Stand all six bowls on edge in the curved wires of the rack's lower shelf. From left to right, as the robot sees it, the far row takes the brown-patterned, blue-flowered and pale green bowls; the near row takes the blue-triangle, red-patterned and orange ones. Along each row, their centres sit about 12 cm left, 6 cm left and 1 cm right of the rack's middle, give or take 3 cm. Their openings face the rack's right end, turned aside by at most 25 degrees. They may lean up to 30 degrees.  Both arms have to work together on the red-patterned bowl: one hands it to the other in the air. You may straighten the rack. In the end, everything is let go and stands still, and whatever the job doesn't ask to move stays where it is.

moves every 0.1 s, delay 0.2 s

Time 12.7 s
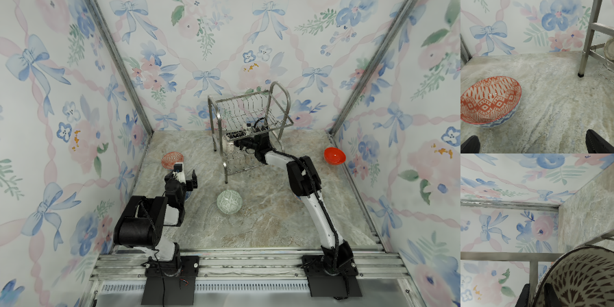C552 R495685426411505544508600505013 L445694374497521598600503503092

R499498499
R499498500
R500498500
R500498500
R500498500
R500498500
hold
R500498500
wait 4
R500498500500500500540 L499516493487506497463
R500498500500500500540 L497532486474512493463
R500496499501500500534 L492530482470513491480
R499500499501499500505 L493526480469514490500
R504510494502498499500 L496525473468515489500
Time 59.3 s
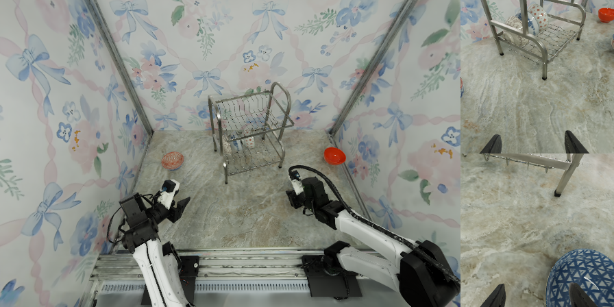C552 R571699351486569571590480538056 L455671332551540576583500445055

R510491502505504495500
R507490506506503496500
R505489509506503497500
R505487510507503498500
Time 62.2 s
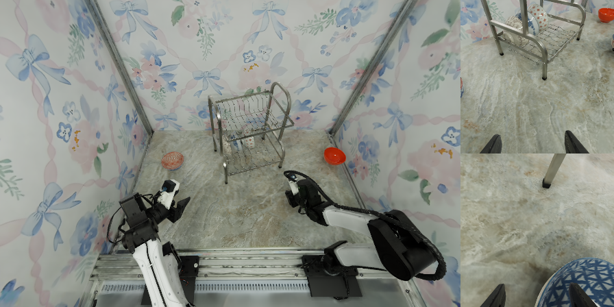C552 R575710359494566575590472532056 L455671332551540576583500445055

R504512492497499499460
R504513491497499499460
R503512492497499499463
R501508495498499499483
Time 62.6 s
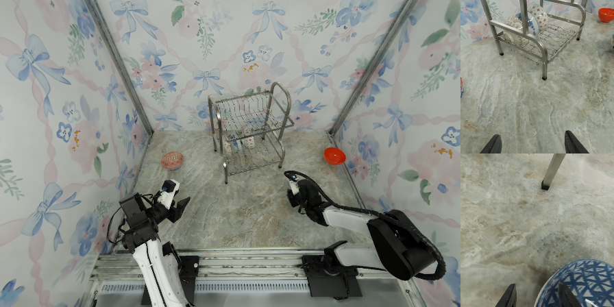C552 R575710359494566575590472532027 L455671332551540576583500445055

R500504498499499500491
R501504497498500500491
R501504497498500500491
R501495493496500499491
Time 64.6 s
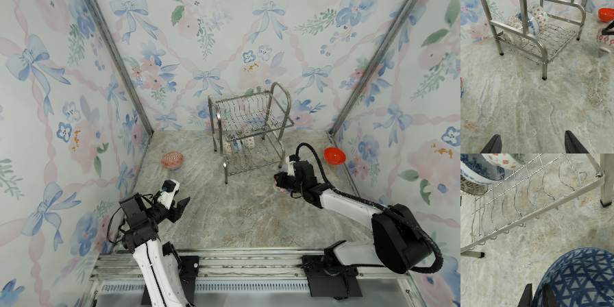C552 R551693368457561566586551508010 L455671332551540576583500445055

R456435530505504536491
R464441526506502529491
R469446523507501524491
R477452518508501518491
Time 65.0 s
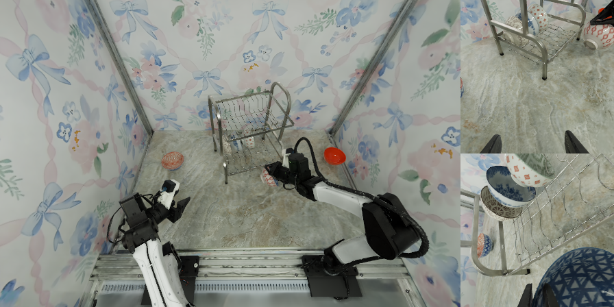C552 R540685375445550567567574499010 L455671332551540576583500445055

R482456513509500513491
R486459510510500510491
R487460510510499508491
R488460510511499508491
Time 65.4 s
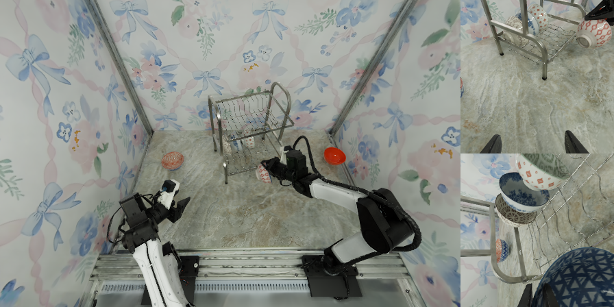C552 R537682378442546567558581496010 L455671332551540576583500445055

R488460510511499507491
R489465509510499506491
R493474506508499505491
R498486502504500503491
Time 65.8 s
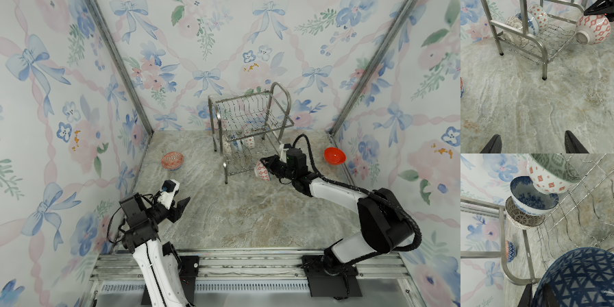C552 R535677380440541569555583499010 L455671332551540576583500445055

R500495500
R501498499
R501499499
R501499499
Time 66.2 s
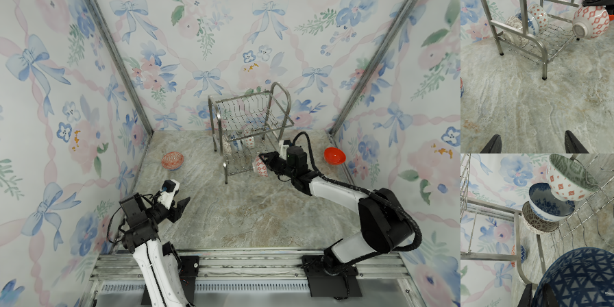C552 R533673381438535570552585503010 L455671332551540576583500445055

R501499499
R501499499
R501499499
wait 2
R501502499
R501502499
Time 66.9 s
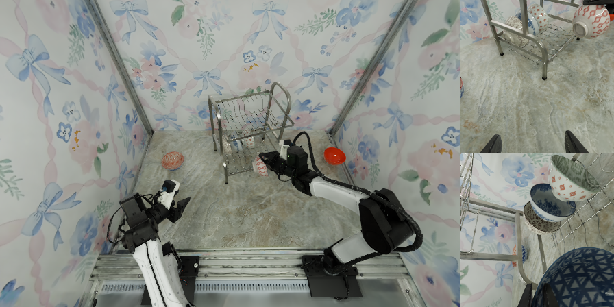C552 R533672381438534570552585504010 L455671332551540576583500445055

R501502499
R501503499
R501503500
R501503500
R501503500
R501503500
R500502500
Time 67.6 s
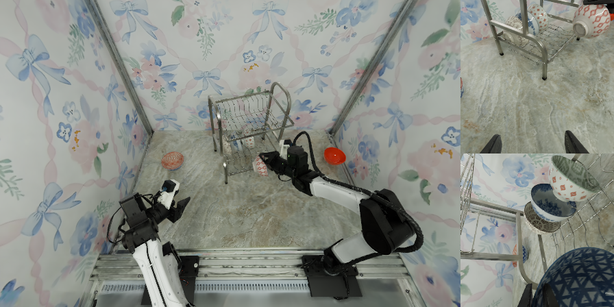C552 R533672381438534570552585504010 L455671332551540576583500445055

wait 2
R487492510498498511491
R474483520496496523491
R466481528495494528491
R464482532496493529491
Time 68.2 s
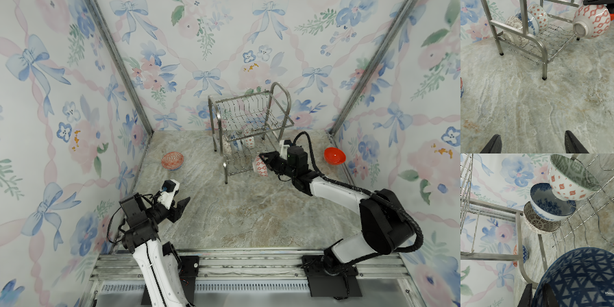C552 R532672381437534570549587502010 L455671332551540576583500445055

R468487531496492527491
R470491531496492525491
R472497530496491523491
R476503529496492521491
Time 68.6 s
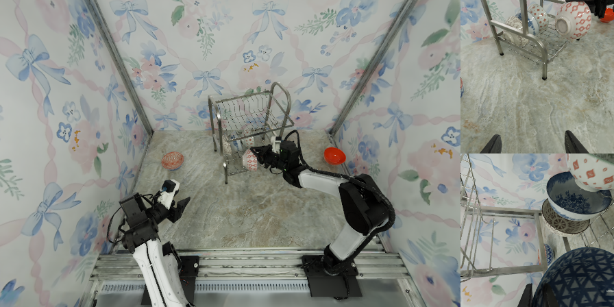C552 R522671390427523564527596497010 L455671332551540576583500445055

R480507523495492519491
R482509518495493517491
R482509511494493516491
R481508507494494515491
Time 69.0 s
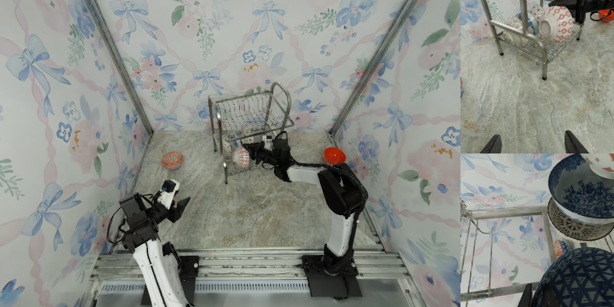C552 R514675398420513558510599490010 L455671332551540576583500445055

R481508503495495513491
R482509501496496512491
R484511498498496510491
R487513498500497508491
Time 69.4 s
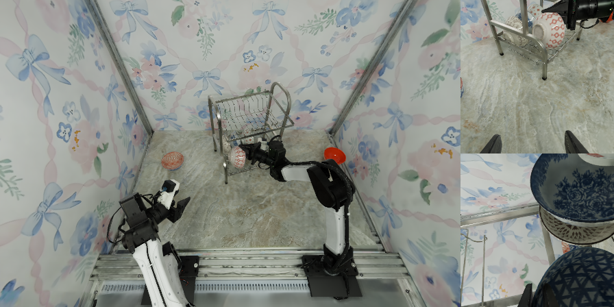C552 R510679400417508555498598483010 L455671332551540576583500445055

R493514500501498505491
R496514501501498503491
R497514501
R498516501500499501491
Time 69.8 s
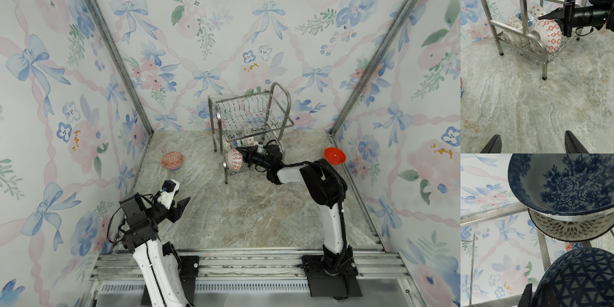C552 R507683399415505553493598480010 L455671332551540576583500445055

R498516501500499498491
R498516501500499495491
R497515501501499492491
R497515501501499490491
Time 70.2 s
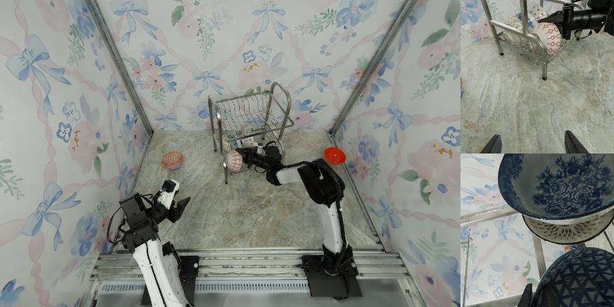C552 R507685400415504553493598481010 L455671332551540576583500445055

R496512502502499489491
R497512501502499487491
R497510500502499486491
R497509499502499486491
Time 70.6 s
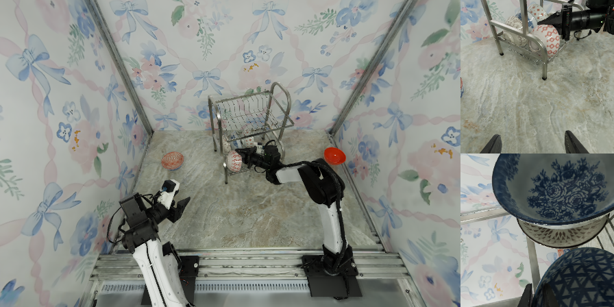C552 R506687400416509553500599483010 L455671332551540576583500445055

R497505498501499490491
R498501498500499494491
R499502499499499496491
R499502499499499497491
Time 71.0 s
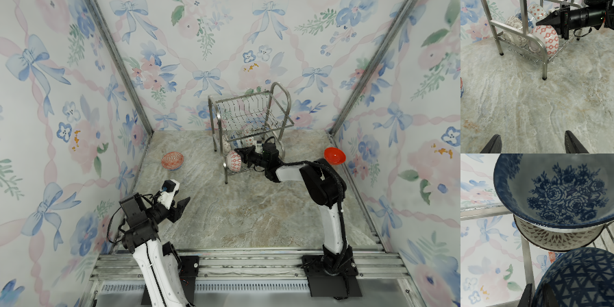C552 R505687401417515553509599486010 L455671332551540576583500445055

R499502499
R500502499
R500502499
R500501499
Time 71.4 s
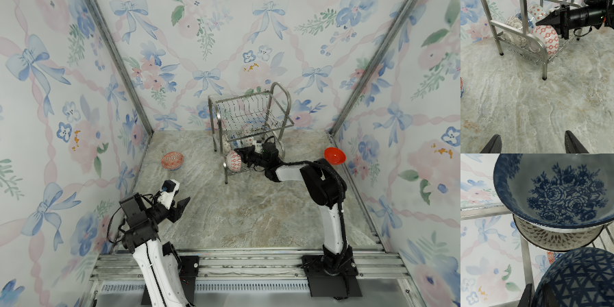C552 R505687401417516553510599486010 L455671332551540576583500445055

R500502499
R500502499
R500502499
R501502499
